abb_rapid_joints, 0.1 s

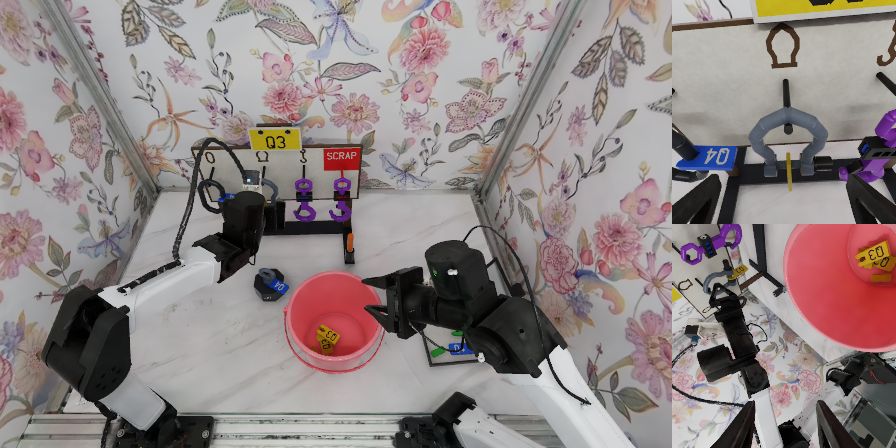R joints 37 49 71 -57 -17 111, 165 -120 335, 45 70 -56, -72 -9 -69, 44. L joints -31 94 68 4 -30 -8, 462 131 256, 95 3 -32, 2 -100 -6, 93. Camera -130 -55 880, 64 0 -77, 0 -100 1
T_ROB_R: MoveAbsJ [36.6,49.1,70.6,-57.2,-16.8,111.5], vmax, fine, tool0;
T_ROB_R: g_MoveTo 43.7;
T_ROB_L: MoveAbsJ [-30.7,94.5,68.2,4.0,-30.3,-8.2], vmax, fine, tool0;
T_ROB_L: g_MoveTo 93.3;

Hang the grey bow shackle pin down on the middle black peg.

T_ROB_L: MoveAbsJ [-31.6,96.1,71.0,0.6,-31.8,-10.9], vmax, fine, tool0;
T_ROB_L: g_MoveTo 93.7;
